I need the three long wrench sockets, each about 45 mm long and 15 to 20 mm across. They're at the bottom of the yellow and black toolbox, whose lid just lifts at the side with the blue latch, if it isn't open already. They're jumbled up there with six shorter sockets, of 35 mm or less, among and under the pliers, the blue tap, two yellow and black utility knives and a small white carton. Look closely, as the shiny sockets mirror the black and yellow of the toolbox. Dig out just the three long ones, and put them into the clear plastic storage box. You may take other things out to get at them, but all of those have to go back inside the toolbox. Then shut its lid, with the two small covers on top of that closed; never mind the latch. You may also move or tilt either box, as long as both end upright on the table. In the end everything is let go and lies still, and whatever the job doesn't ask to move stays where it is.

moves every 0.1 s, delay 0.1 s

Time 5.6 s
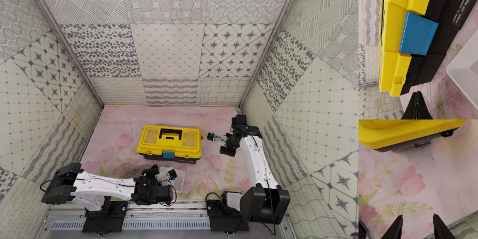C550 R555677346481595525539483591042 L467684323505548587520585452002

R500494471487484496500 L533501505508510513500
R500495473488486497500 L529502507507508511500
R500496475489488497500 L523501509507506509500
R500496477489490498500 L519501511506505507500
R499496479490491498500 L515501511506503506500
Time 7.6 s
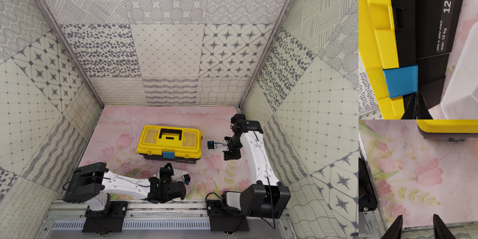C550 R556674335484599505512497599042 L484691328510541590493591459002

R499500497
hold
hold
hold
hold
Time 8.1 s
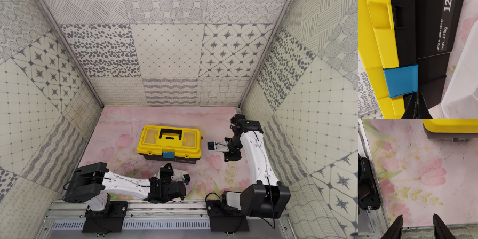C550 R556674334484599502512500599042 L484691328510541591493591460002

hold
hold
hold
hold
L502508507
L503517514
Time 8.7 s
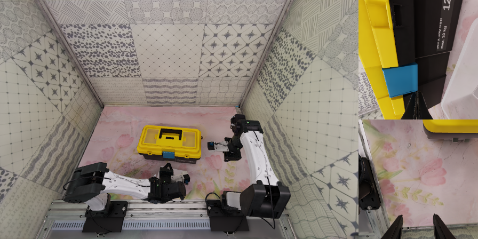C550 R556674334484599502512500599042 L484691329509541591492591460002

L504524521
L506525523
L511516522499503497500
L514507522499504495500
L514496515499505494500
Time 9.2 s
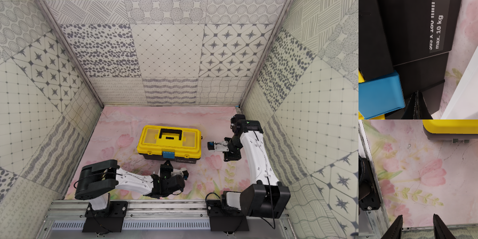C550 R555674334484599502512499599042 L482700338505541591490591460002

L512489508499504495500
L510481501499504496500
L509471500499504496500
L509460500499503496500
L510453500499503495500
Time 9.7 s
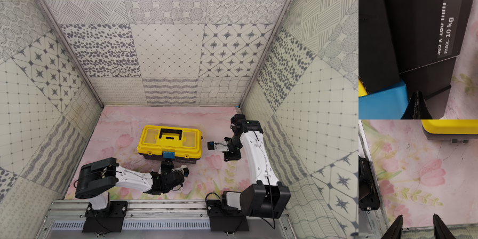C550 R555674334484599503512499599042 L483698340507542591488591459002

L510441506499502494500
L510429511499501492500
L510431513502499489505
L509427521496497489505
L505431526489497493505
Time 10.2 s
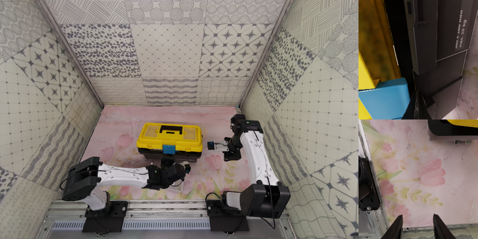C550 R555674334484599503512499599042 L485682341509547588486588454002

L504432533483498496500
L502437535480499497500
L501453537481501500500
L502470536482504504500
L503483534486505506500
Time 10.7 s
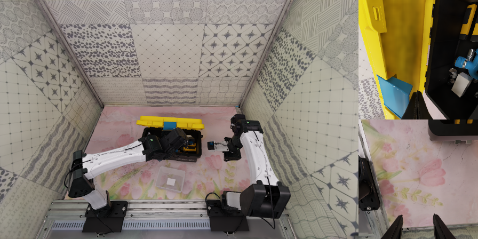C550 R555674334484599503512499599042 L487655358508559580496581441002

L504487532490506505500
L505488528494506503500
L507488530498506501500
L508487533501505500500
L509488531502505499500
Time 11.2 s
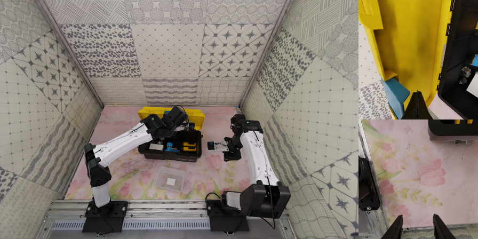C550 R555674334484599503512499599042 L488650373505566575491575435002

L510490529504504498500
L511492525505505497500
L512491522506505496500
L513489517506504495500
L513490515505504495500
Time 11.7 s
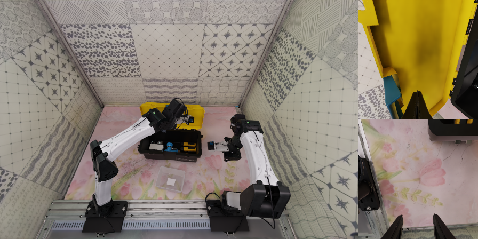C550 R555674334484599503512499599042 L488649383504563578489578438002

L513491514505504495500
L511491515505503494500
L510490515505503494500
L510490515504503494500
L511492514504503495500
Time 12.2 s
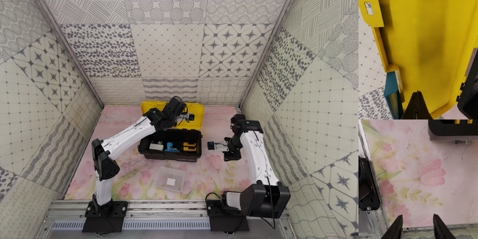C550 R555674334484599503512499599042 L488649387504560580489580441002

L512493513504503495500
L511491510504503495500
L510489507503503494500
L509489506503503494500
L509489505503503494500
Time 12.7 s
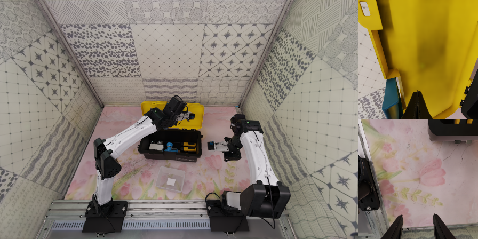C550 R555674334484599503512499599042 L489650389504559581488580442002

L509490505503503494500
L509490504502503495500
L508492503502503496500
L506493502501502497500
L503497501
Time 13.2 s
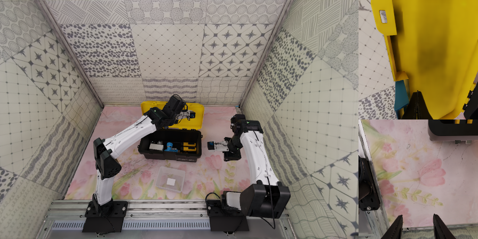C550 R555674334484599503512499599042 L490648390508557582490582443002

L501498500
hold
hold
hold
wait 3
L498507488500500500540
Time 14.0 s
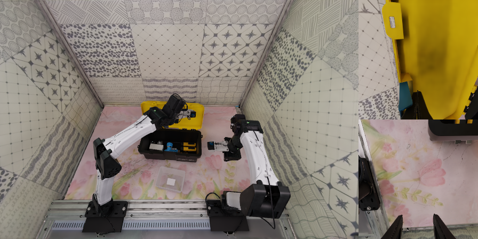C550 R555674334484599503512499599042 L491647390510557582491582444002

L497513475500500500540
L487518465496500499525
L479506460495500496500
L476494462495499492500
L469493467490499489500
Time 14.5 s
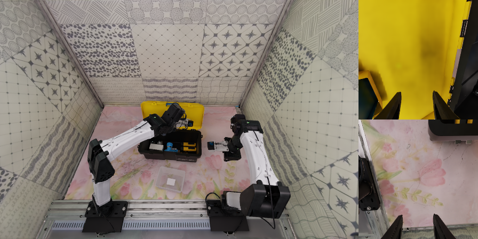C550 R555674334484599503512499599042 L487657382507563577487577438044

L465501471485500490500
L469509476484501493500
L463516479480501494500
L461520479477503494500
L469516479480504495500
